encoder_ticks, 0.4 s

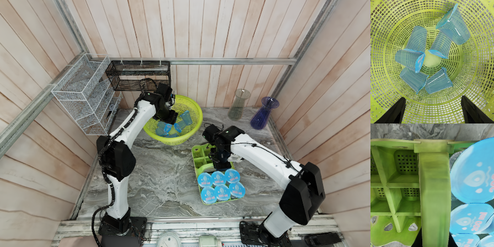R joints 39 100 84 -74 1 117, 248 -108 129, 0 -1 -100, -98 -21 1, 16. L joints -18 120 121 -67 0 0, 470 150 194, 39 -12 -91, -31 -95 -1, 72. Camera -51 28 799, 63 4 -77, 6 -100 0
2492,3188,3003,1207,2060,3379,16,1841,3411,3426,1286,2046,2049,72

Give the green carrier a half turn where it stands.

2483,3202,3006,1219,2063,3204,0,1841,3411,3426,1286,2046,2049,71
